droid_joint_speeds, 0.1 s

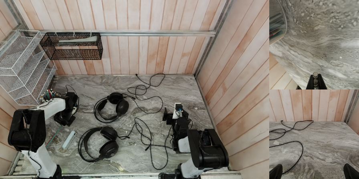R joints 1 89 10 68 3 0, 361 -312 107, 98 -5 -20, -5 -100 1, 94. L joints -4 106 67 -54 -26 15, 312 359 36, -4 44 -90, -35 -85 -40, 7. Camera -115 -65 889, 63 -2 -78, -2 -100 1

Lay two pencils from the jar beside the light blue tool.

[0.00, 0.00, 0.00, 0.00, 0.00, 0.00, 0.00, 0.00, 0.04, -0.01, 0.02, 0.01, -0.03, 0.96]
